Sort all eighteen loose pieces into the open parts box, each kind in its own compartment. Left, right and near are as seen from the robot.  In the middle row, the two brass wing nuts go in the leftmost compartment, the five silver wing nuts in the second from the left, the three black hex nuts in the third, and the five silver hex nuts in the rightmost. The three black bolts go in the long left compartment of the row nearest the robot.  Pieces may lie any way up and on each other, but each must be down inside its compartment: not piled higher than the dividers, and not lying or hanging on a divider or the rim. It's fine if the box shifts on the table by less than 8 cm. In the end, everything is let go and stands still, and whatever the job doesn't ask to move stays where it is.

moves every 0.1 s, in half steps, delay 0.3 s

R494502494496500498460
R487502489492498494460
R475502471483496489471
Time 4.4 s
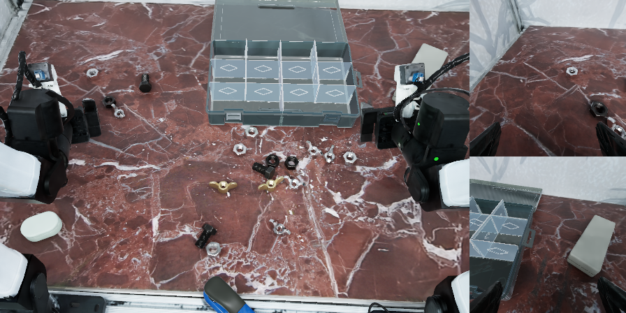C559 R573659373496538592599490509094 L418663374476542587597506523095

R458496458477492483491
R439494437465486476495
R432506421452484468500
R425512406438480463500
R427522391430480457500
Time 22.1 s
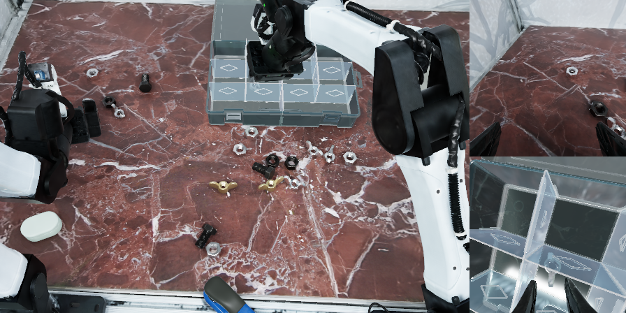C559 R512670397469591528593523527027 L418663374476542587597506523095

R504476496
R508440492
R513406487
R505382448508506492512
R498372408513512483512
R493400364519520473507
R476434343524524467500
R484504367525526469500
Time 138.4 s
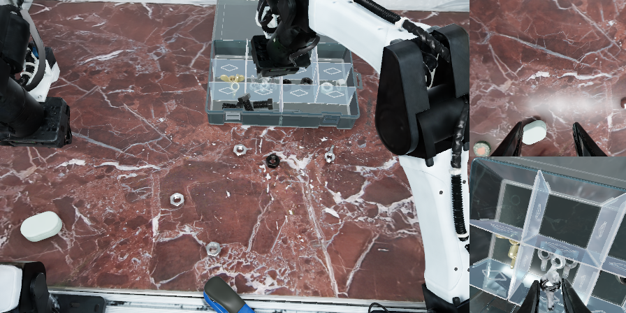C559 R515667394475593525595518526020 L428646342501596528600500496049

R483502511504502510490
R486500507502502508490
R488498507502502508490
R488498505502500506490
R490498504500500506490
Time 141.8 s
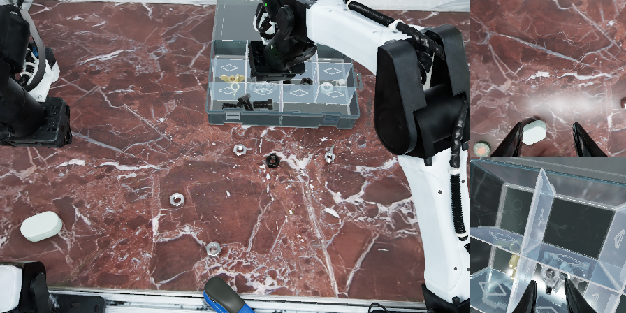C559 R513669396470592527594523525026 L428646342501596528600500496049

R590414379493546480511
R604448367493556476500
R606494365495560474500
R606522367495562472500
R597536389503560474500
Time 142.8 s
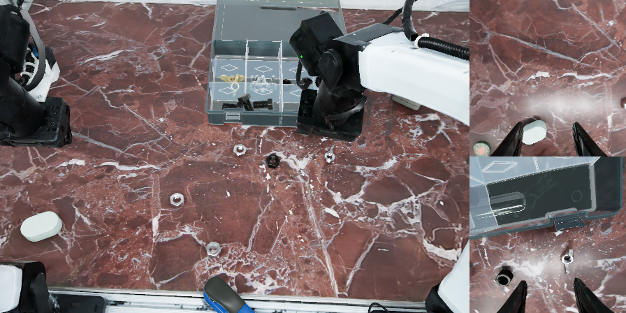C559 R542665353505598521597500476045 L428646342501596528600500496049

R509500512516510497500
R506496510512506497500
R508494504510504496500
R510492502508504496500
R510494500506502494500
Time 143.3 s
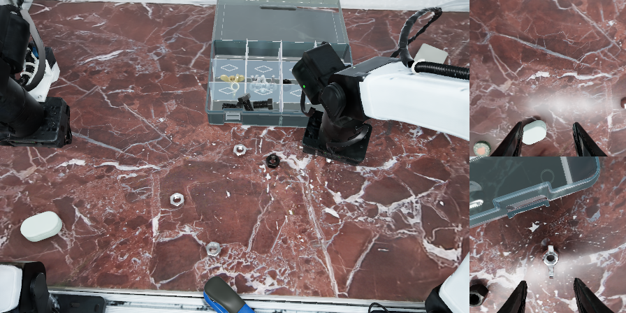C559 R544670352509597524594500467045 L428646342501596528600500496049

R510492498506502494500
R510492498506502494500
R510492498504502496500
R506492500
R504494502
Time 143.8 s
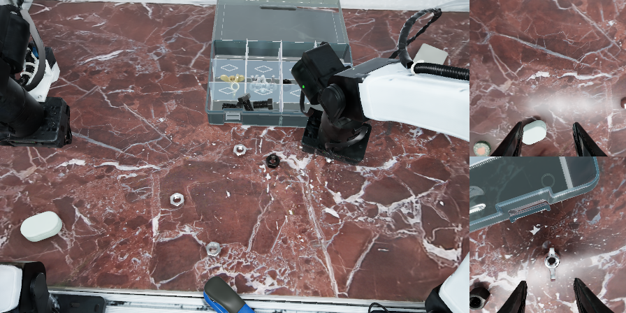C559 R545670352510596525594499467045 L428646342501596528600500496049

hold
hold
hold
R502516502
R502530506
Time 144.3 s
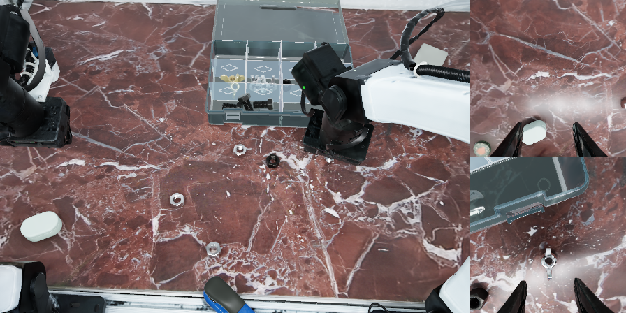C559 R545669352511596527594499466045 L428646342501596528600500496049

R502542510
R501550514
R503550514
R505544512
R502532510
R502526508
R502524506
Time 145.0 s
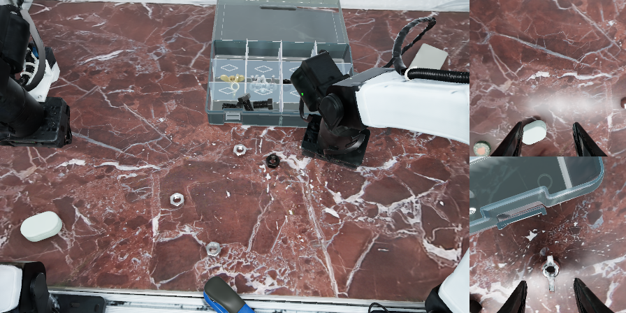C559 R545674353511596527594499465045 L428646342501596528600500496049

R504524502
R504524500
R504522500
R504522500494498498500
R504518498
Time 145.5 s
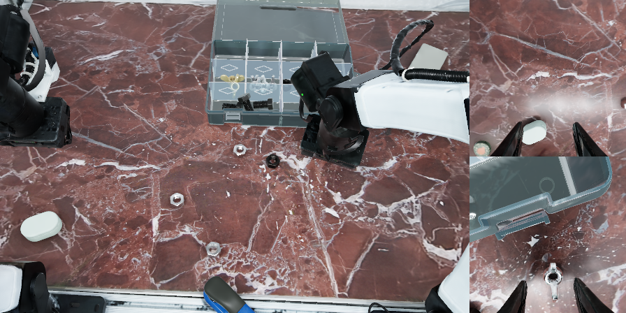C559 R545675354510595529594500465045 L428646342501596528600500496049

R502510500
hold
hold
R498502498
hold
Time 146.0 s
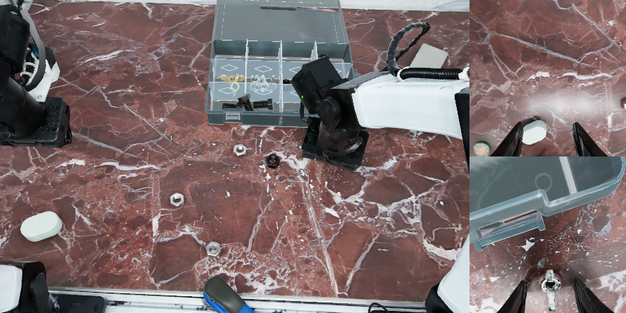C559 R546678354512596527594498466045 L428646342501596528600500496050

hold
hold
R498500498500500500464
R498500498500500500464
R500500498500500500481
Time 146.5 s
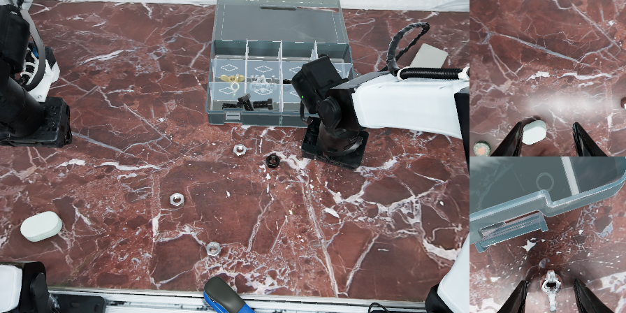C559 R546678354511596527594499466045 L428646342501596528600500496050

R500500498500500500490
R500500498500500500490
R500500498500500500490
R498488496
R498478492
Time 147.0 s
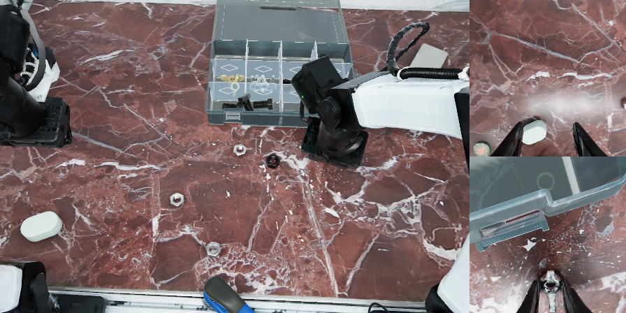C559 R546678354511596527594499466021 L428646342501596528600500496050

R492444500502504504490
R488410509502510508490
R462376546507530524490
R440356581514546537490
R421376604511564554490
R417416608501576560490
R415466610487584567490
R409486613484588573490
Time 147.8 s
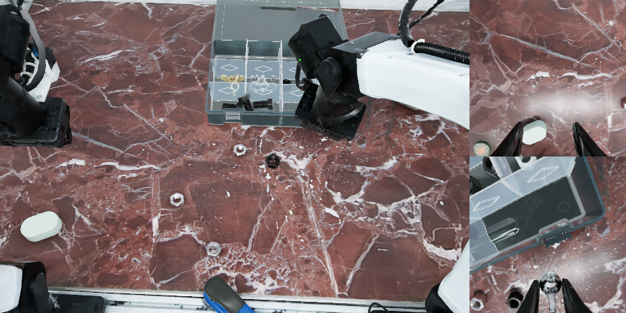C559 R537657366500594533586517453021 L428646342501596528600500496050

R411494606483584571490
R415494602485578569490
R432504581489562557490
R445512565492548546490
R466516542495532530490
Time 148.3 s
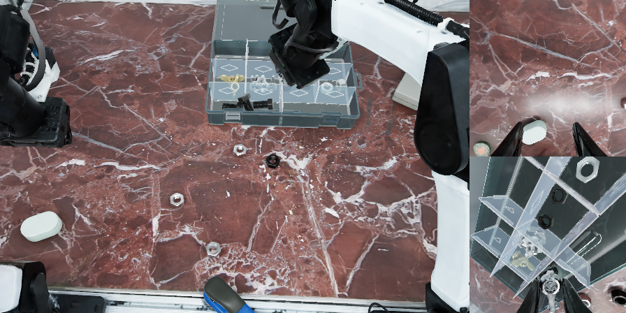C559 R521657389479593532542538417021 L428646342501596528600500496050

R478514533503520520490
R485510529507510514490
R489516525509506512490
R493520518506504508490
R495520516506504506490
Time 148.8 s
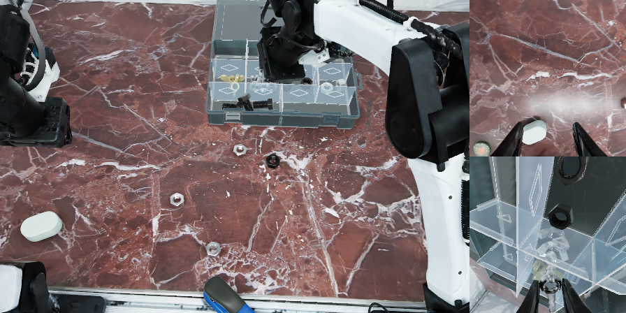C559 R515664395471591531518537409021 L428646342501596528600500496050

R495510516506502506490
R495504514504502504490
R496502510
R496500510
R496500508
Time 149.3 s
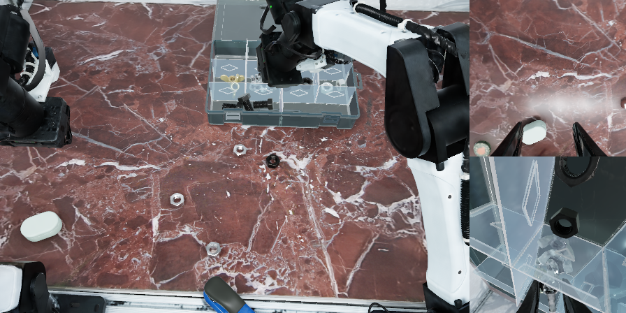C559 R514668396469589533516539409021 L428646342501596528600500496050

R496498508
R498498508
R498498506
R498496506
R498494504
R498494504
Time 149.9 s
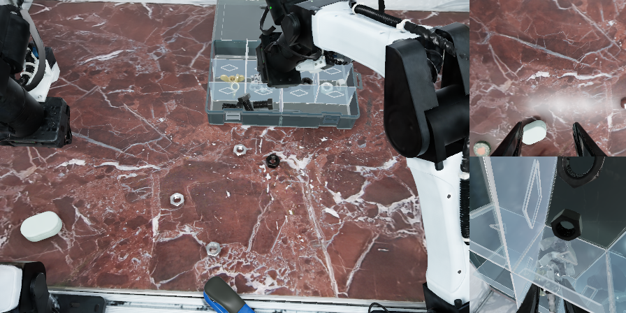C559 R514668397469589533516539409021 L428646342501596528600500496050

R498494502
R498494502
R500494502
R500494502
R500494502
R500494502
R500496502
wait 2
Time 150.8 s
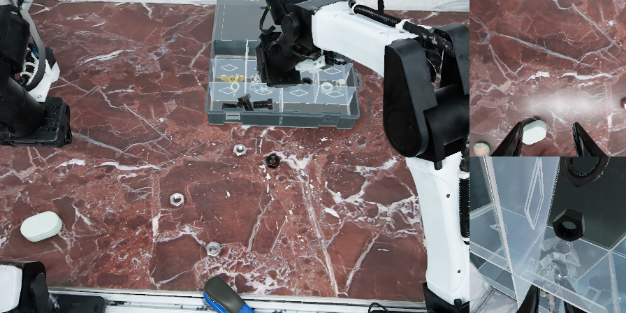C559 R514668397469589534516540410021 L428646342501596528600500496050

hold
R500498500500500500514
R500498500500500500506
hold
R500502496
R500504496
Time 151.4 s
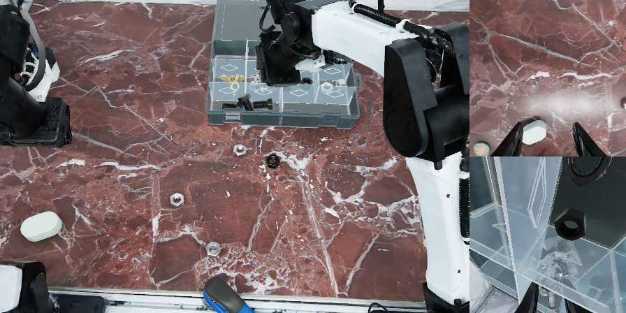C559 R514668398468588534515540410030 L428646342501596528600500496050

R500502496
hold
R502490496
R504476494
R507438488
R511398483
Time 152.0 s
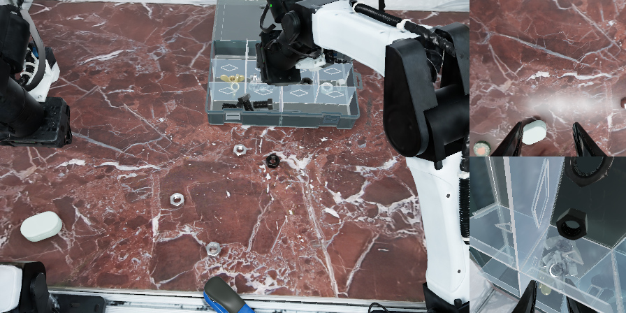C559 R514668397469589534515540409027 L428646342501596528600500496050

R495390432505474486522
R478390385511448473522
R466424341512424461512
R453468316508410454500
R461506314504406450500
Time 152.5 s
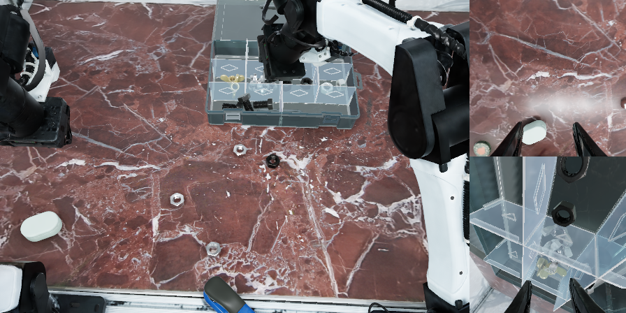C559 R515657391470590531523538410047 L428646342501596528600500496050

R471522323503406448500
R480524329504404452500
R478520333504404458500
R478520335502402462500
R478524337498404466500
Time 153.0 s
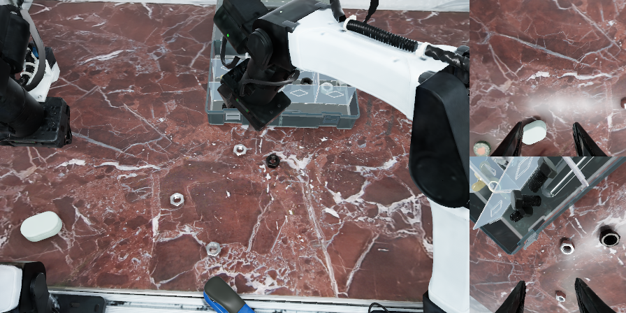C559 R502657354481597515577525442047 L428646342501596528600500496050

R482530345496408468500
R487534352495412472500
R494538380495426476500
R499544402493438480500
R509554439495460482500
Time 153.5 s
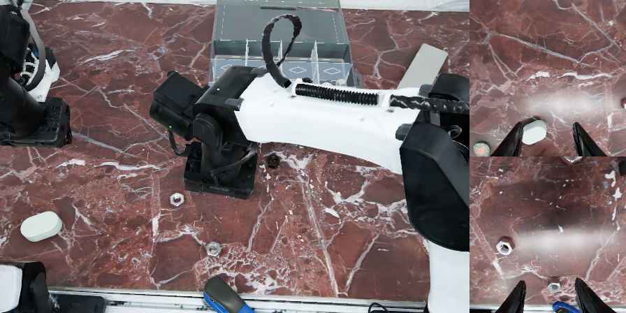C559 R492663321492600504600508498047 L428646342501596528600500496050

R516564465495474484500
R517566483497486488500
R512562491498492494500
R508552496500494496500
R508546498
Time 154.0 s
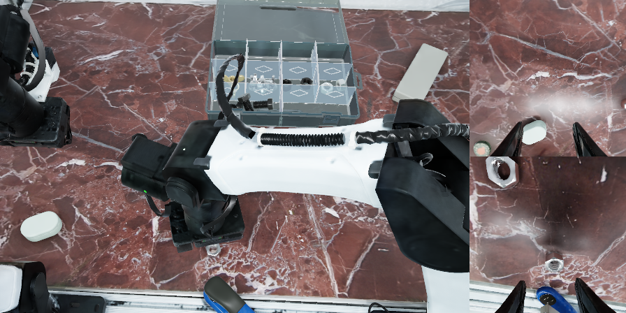C559 R491670308500600500597500524047 L428646342501596528600500496050

R508534496
R510526496
R512520495500496494500
R514520495500496494500
R516518493498496494500
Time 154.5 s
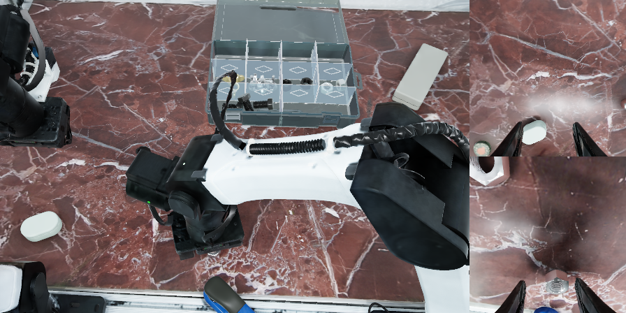C559 R490676308498600501597501525047 L428646342501596528600500496050

R516518493498496492500
R514514493498498494500
R510510496
R508504498
hold
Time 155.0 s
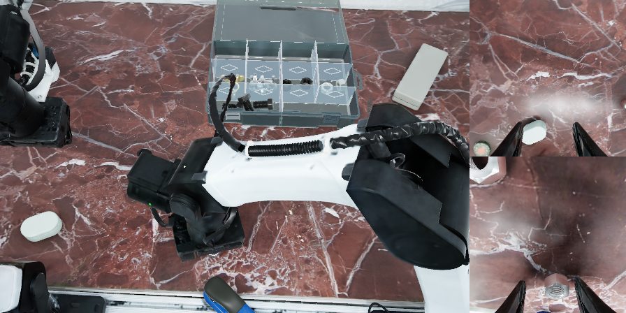C559 R491678308500600500597500526047 L428646342501596528600500496050

hold
R504500500500500498464
R504500500500500498464
R502500498500500500481
R502500498500500500490
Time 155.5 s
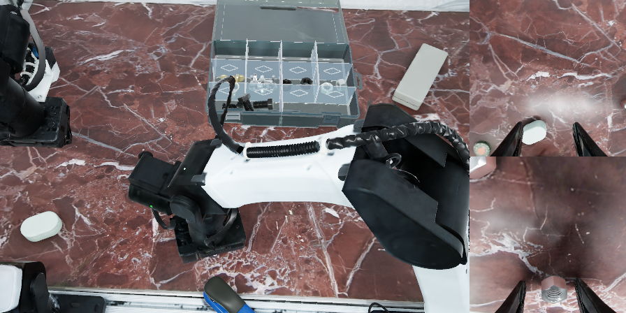C559 R491678308500600500597500526031 L428646342501596528600500496050

R502500500500500500490
R502500500500500500490
R502486500
R502474498
R519456527502502502490
R537438554504506504490
R561422597506510508490
R578414628511512513490
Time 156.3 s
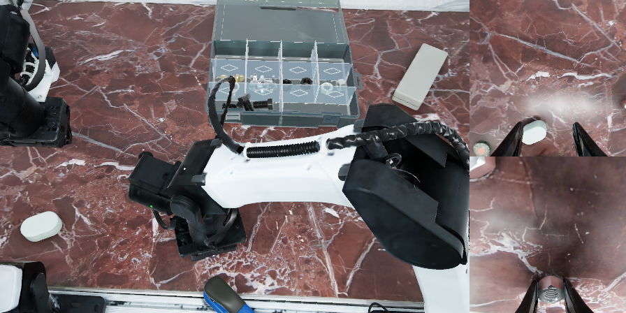C559 R492678308501600500596499526022 L428646342501596528600500496050

R589422642513510513490
R593434642513508511490
R589442640513504511490
R585440642515504513490
R577432648517504517490
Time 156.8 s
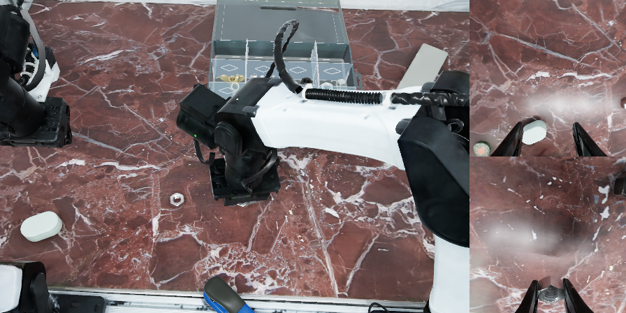C559 R508668332497600503599503514022 L428646342501596528600500496050

R573432653517504519490
R573444651515502517490
R575462647511502515490
R575474641509502516490
R575476637509502516490
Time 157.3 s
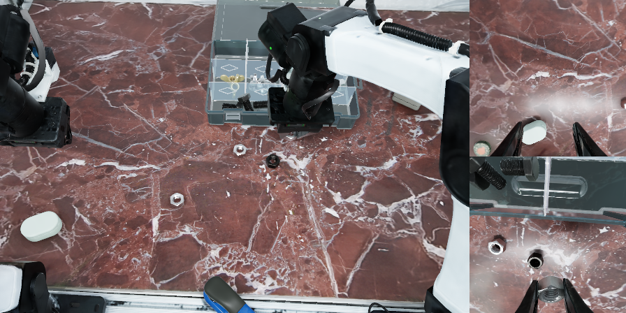C559 R529659362491599512600509503022 L428646342501596528600500496050

R564480621509502516490
R553486606509502516490
R529504569505498512490
R512516543504496510490
R497526522502496508490
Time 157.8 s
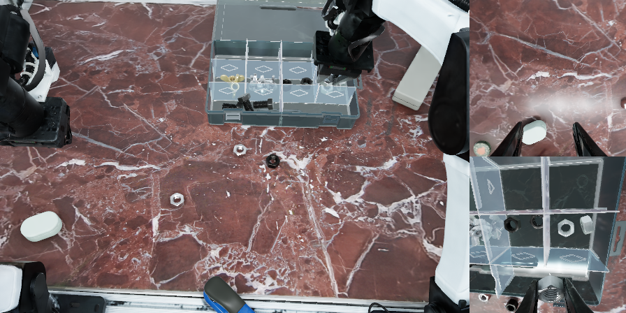C559 R547659390486597517599515496022 L428646342501596528600500496050

R491528516504496508490
R489532517506498508490
R489538517506498506490
R487532521508498506490
R487522523510498506490
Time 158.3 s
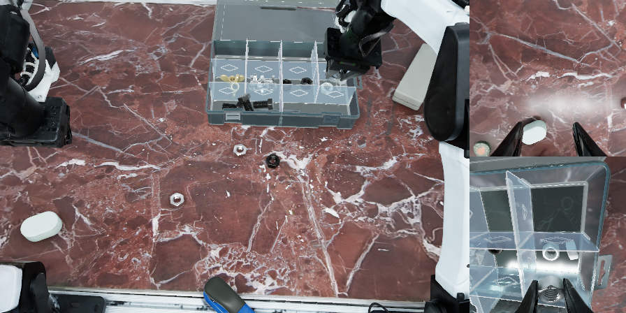C559 R550666392484598515598517496022 L428646342501596528600500496050

R489512519508498506490
R491506514506500506490
R493502512504500506490
R492500510504500506490
R492500508
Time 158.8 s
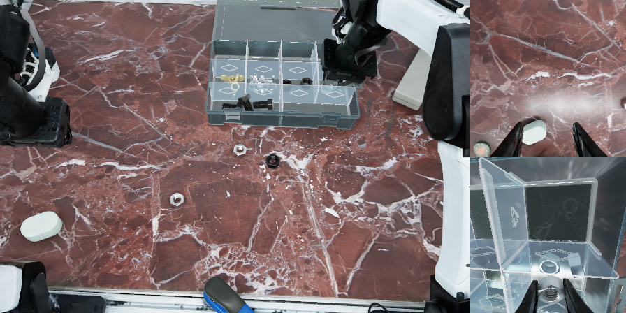C559 R549671394483597517598517497022 L428646342501596528600500496050

R490498508
R490498506
R492496506
R494496506
R496498506
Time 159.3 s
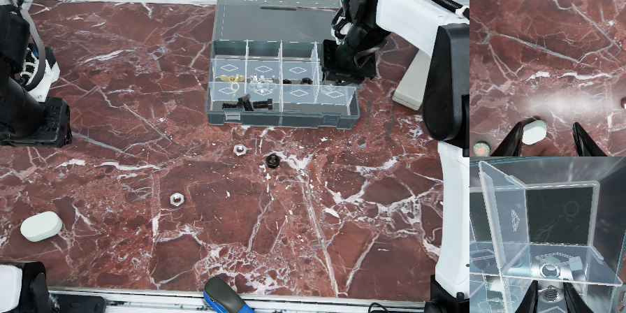C559 R549671394483597518598518497023 L428646342501596528600500496050

R496498506
R498498506
R500496504
R500496504
R500496504
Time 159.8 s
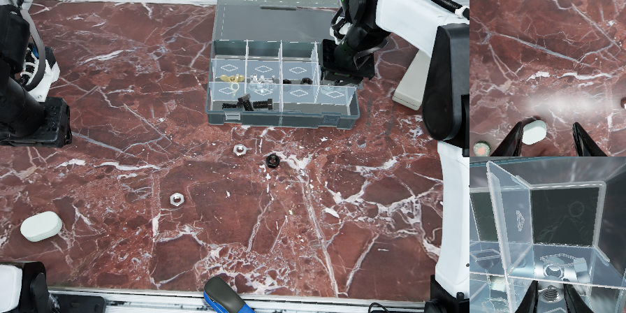C559 R548671394481596518598520498023 L428646342501596528600500496050

R500496504
R500496504
R500496504
R500496504
R500496504
R500496504
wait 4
R502502498498500498514
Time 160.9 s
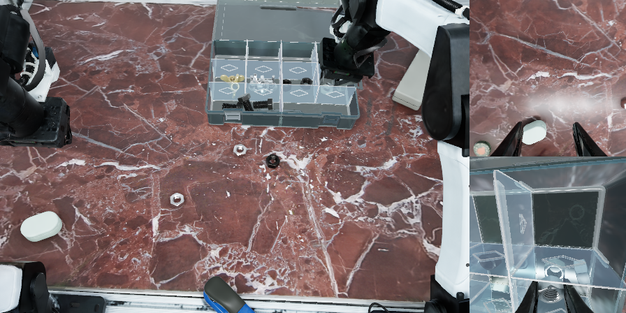C559 R548671395481596519598520498023 L428646342501596528600500496050

R502502498498500498506
hold
R504502494
R504502494
R502502494
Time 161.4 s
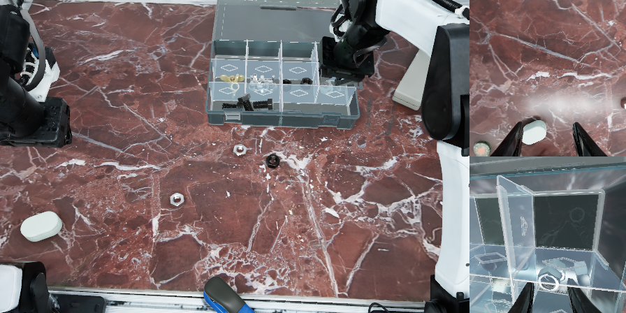C559 R548671396481596519598520498029 L428646342501596528600500496050

R502502496
R504490498
R504476498
R506438496
R508406492
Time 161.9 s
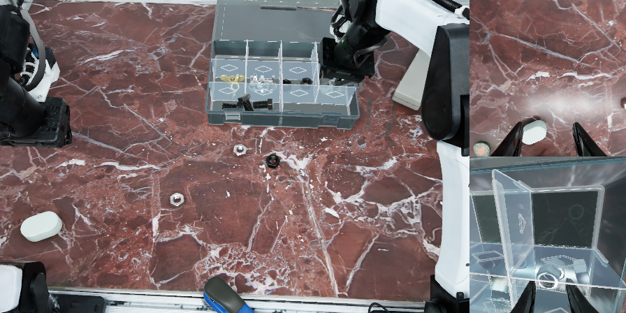C559 R548671395481597518598520498028 L428646342501596528600500496050

R480398451506492496520
R455402408508486492520
R429432363509480486512
R405450356517474485500
R403482363521474485500
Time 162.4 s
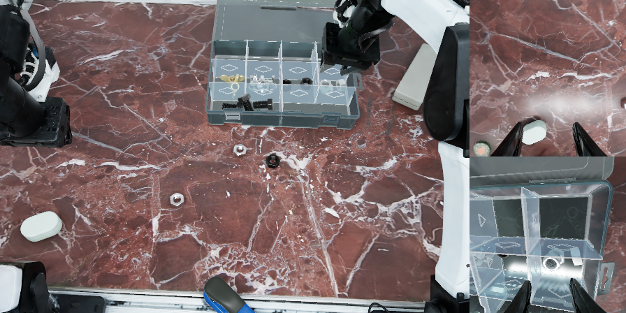C559 R548660391483597517598517499047 L428646342501596528600500496050

R410506378525478485500
R421526400525484487500
R428536413525488489500
R447542444524494495500
R462544468522498499500
